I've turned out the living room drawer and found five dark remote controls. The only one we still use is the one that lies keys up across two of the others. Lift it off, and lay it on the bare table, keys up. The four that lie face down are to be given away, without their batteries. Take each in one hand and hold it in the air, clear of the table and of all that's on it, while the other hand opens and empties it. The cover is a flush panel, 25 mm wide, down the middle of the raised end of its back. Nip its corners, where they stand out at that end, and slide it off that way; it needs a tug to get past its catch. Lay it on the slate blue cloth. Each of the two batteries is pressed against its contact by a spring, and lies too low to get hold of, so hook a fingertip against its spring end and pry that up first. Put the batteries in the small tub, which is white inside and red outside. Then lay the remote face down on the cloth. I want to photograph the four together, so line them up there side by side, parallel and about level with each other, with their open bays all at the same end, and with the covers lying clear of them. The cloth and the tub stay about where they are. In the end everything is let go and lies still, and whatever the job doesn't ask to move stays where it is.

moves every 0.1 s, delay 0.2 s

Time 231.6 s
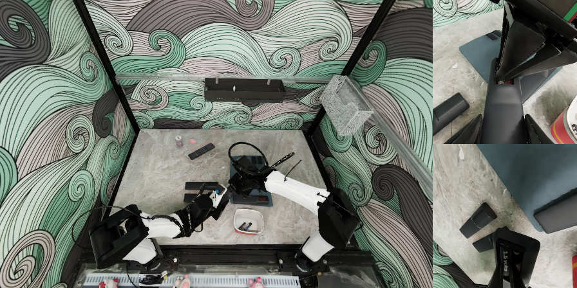C550 R523700346462589524571545445009 L512704341563544564571499430044

R501471494500501503500 L494510501498497504490
R500475496500501503500 L494512501497497505490
R499478497500501504500 L493513501497497505490
R498478498500501504500 L492513501497497505490
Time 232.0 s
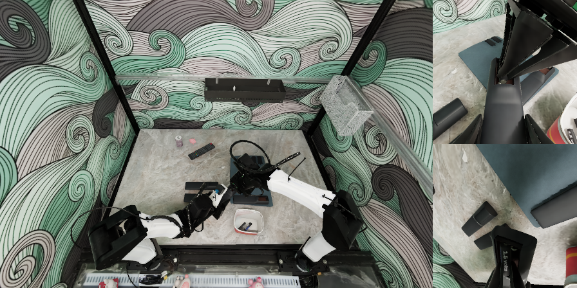C550 R525697345463590524571544445009 L513702341565542564571498429044

R497479498500501504500 L492514501497497505490
R497479498501501504500 L492513501497497505490
R498481498501501504500 L492514501497498505490
R498485501502501504500 L495513498497500505490
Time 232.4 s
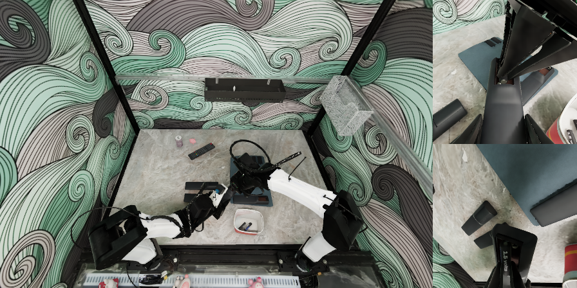C550 R525695344463590522571542444009 L512702342563542565572499431044

R496489504503501504500 L498512496497501503490
R493492507503500504500 L502510493497503502490
R494494507503500503500 L503508493497504502490
R494495507503500503500 L503505494498504501490
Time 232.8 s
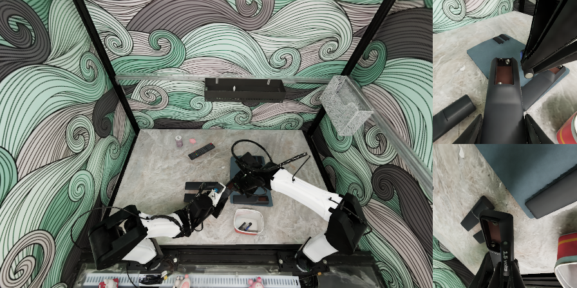C550 R526693342463590521570542443009 L510703343559544567575501434044

R495497506503500502500 L503503494498504500490
R497499504 L503501495499503500490
R498500503 L502501497
R500501502 L501500498
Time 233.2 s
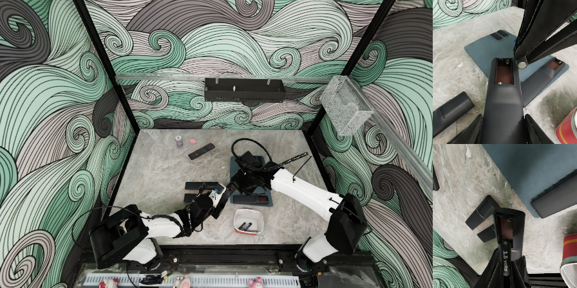C550 R524691344460589523569545444009 L510705342560546565573500432044

hold
R501502500
R501502500
R501502500
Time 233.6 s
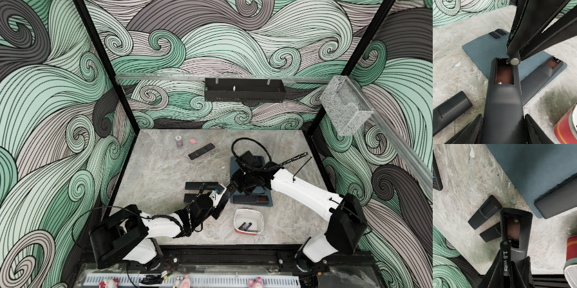C550 R524691344460588524569546444009 L511705342561546565573500431044

R501502500
R501502500
R501502500
R501502500
R501502500
R510500492498501496500
R518499485496502493500
R527498473493504489500
R533496465492505486500
R528495468493505488500
R524501463491506486500
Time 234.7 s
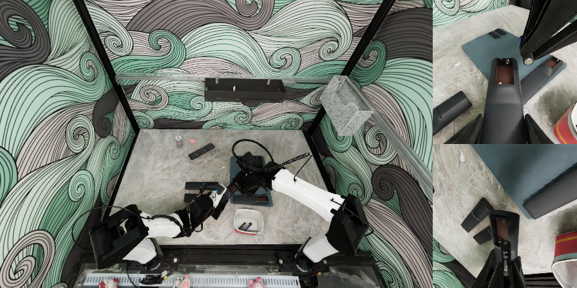C550 R529691340468592521571539441009 L511705342561546565573500431044

R522507459490507484500
R518507463491506486500
R517508461491507486500
R518511460490508484500
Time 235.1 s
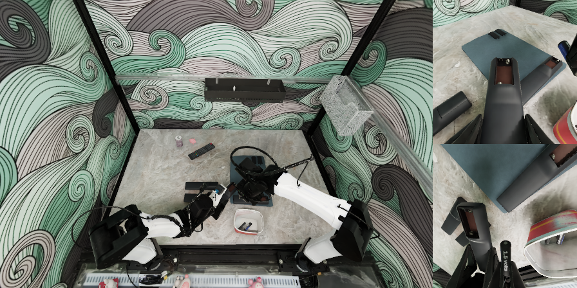C550 R532692329480597515573525437009 L511705342561546565573500431044

R516510464491507486500
R515514462490508484500 L510500506498507501490
R516519460489509482500 L520499513497514503490
R512531469491507484500 L531498518496521505490
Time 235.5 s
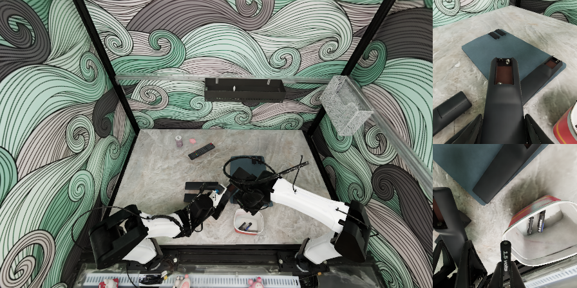C550 R533693320489599510572515433009 L511705342561546564572500431044

R510539482493506488500 L536500520495525506490
R513547492496506491500 L537505514494528508490
R512550496497504494500 L536508510493530509490
R509536497499503496500 L525510503494523507490
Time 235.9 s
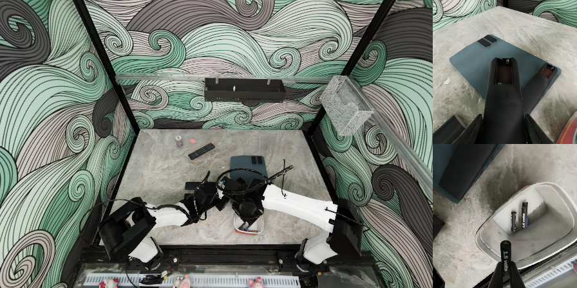C550 R533702313499600503571503430009 L521701351569550552560501420044

R510535496499502497500 L523510502494523507490
R513537495 L523512503494523508490
R516534493499502497500 L520510505495520507490
R513523495499502497500 L522509508495522507490
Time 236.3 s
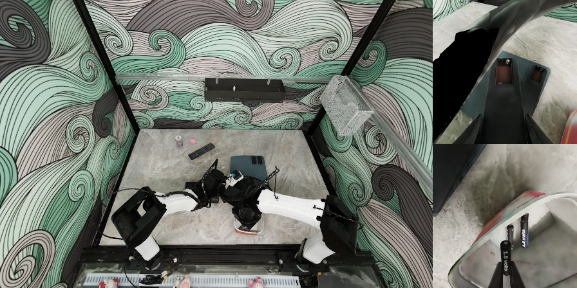C550 R535713312500600503570502429009 L530701354575556535541501409044

R507511498 L522510506494524508490
R507506498499502497500 L518511505494519507490
R510506496498502495500 L516512503494519507490
R512506495498502494500 L512515499494518507490
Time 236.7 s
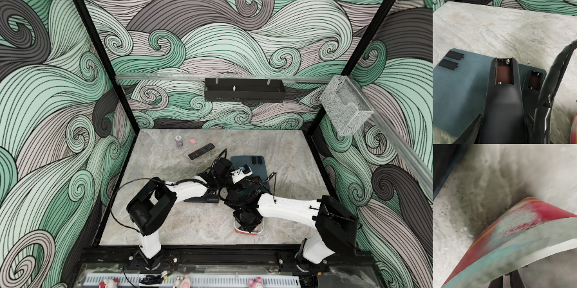C550 R535717312498600504570504429009 L539699361577560522525503403044

R513506495498502494500 L514514503494518507490
R512506495498501495500 L509514501494515506490
R511504495498501495500 L504517498494512505490
R508503496498501496500 L501520495494510504490
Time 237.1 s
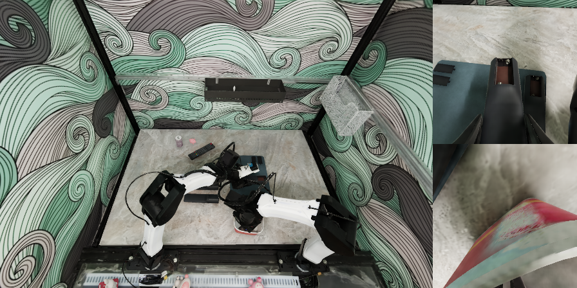C550 R536718312500600503570503428009 L544700363575565511511504401044

R505501498 L501521496494509503490
R502500499 L502520498494508502490
L502517500494507502490
L503515500495507501490
